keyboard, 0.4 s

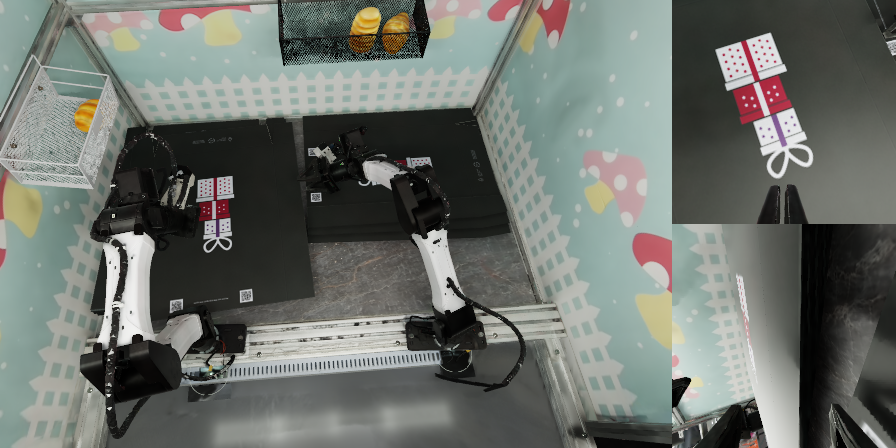R -76 909 604, -92 38 -13, 37 93 3, 55. L -330 767 410, 13 85 52, 98 -1 -22, 0. Camera 965, 1 89 46, 100 -1 0

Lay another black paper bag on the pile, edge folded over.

R> a11 f1 s3
